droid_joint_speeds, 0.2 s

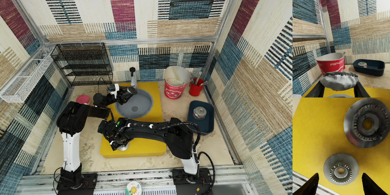R joints 70 109 88 -56 10 37, 172 70 102, 22 14 -96, 51 -86 -1, 71. L joints -19 124 66 87 56 -14, 426 11 237, 20 -94 27, -95 -25 -16, 45. Camera -147 -75 853, 64 -1 -77, -4 -100 -2

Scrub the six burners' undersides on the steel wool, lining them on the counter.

[0.01, -0.04, 0.11, -0.16, 0.00, 0.05, 0.23, 0.00, 0.00, 0.00, 0.00, 0.00, 0.00, 0.56]
